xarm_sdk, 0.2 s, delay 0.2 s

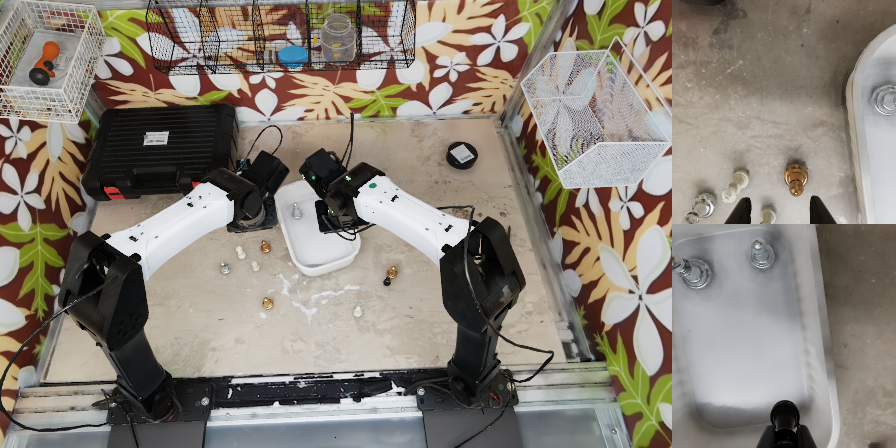R 339 -68 126, 33 4 -94, 14 -99 0, 13. L 358 123 116, 38 12 -92, 16 -98 -6, 32. Camera -111 -48 899, 50 -1 -87, -4 -100 -1
right.set_servo_cartesian([339.4, -67.7, 125.6, 179.8, -19.6, 8.3])
right.set_gripper_position(121)
left.set_servo_cartesian([357.8, 122.5, 115.6, -176.0, -23.2, 7.7])
left.set_gripper_position(297)

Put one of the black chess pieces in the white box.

right.set_servo_cartesian([422.1, -34.7, 113.8, 179.8, -19.2, 11.8])
right.set_gripper_position(0)
left.set_servo_cartesian([275.3, 133.4, 93.7, -178.9, -19.0, -2.7])
left.set_gripper_position(367)
